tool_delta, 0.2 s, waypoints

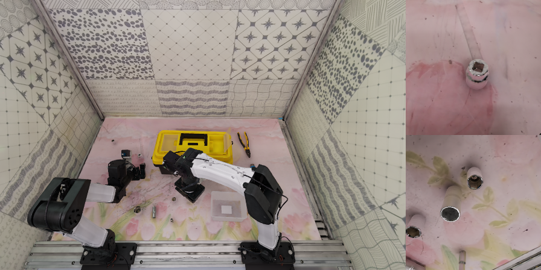R -51 759 316, -4 99 -9, 78 -2 -63, 44. L -336 829 505, 1 53 85, 100 -3 1, 92. Camera 873, 0 76 65, 100 0 0

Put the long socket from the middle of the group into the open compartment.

R513479506505509519499 L500500500
